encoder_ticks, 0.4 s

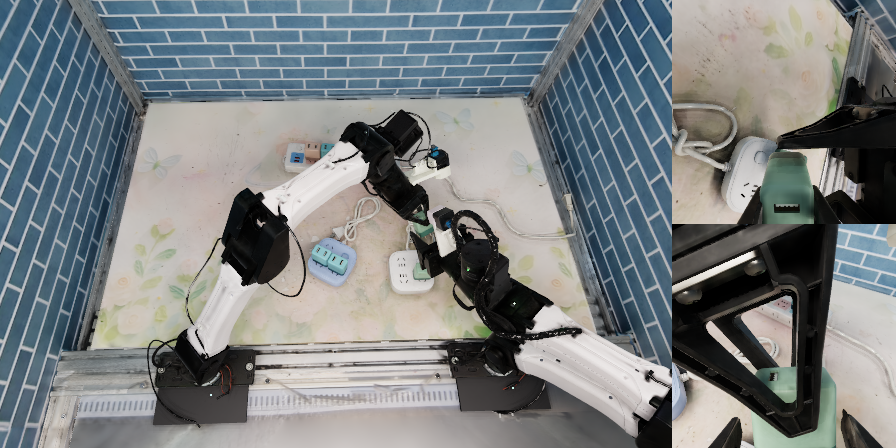R joints 40 36 13 2 17 -1, 243 -164 144, 86 35 -36, 42 -90 12, 60. L joints -48 132 126 -64 40 4, 263 -151 163, -31 -63 -72, -76 -29 58, 26. Camera -131 50 901, 46 -3 -89, -3 -100 1
2508,2463,2196,2069,2239,2039,60,1507,3547,3486,1319,2508,2090,26

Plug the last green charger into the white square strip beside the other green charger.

2508,2451,2196,2064,2240,2039,60,1508,3542,3484,1317,2508,2094,0
